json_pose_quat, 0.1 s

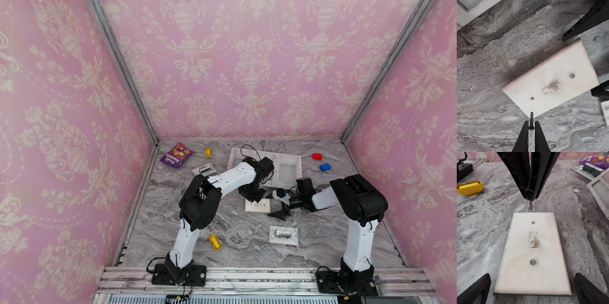R 293 -56 24, 0 93 -37, 100 0 -1, 86. L 294 32 78, 2 -2 -100, -58 -82 1, 5. Camera -134 88 897, 65 5 -76, 5 -100 -3
{"right": {"position": [0.293, -0.056, 0.024], "rotation": [0.399, -0.590, -0.582, -0.393], "gripper": 0.086}, "left": {"position": [0.294, 0.032, 0.078], "rotation": [0.007, 0.953, -0.302, 0.011], "gripper": 0.005}}

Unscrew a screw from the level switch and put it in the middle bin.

{"right": {"position": [0.293, -0.060, 0.039], "rotation": [0.386, -0.585, -0.584, -0.410], "gripper": 0.087}, "left": {"position": [0.312, 0.034, 0.087], "rotation": [0.017, 0.896, -0.441, 0.045], "gripper": 0.000}}
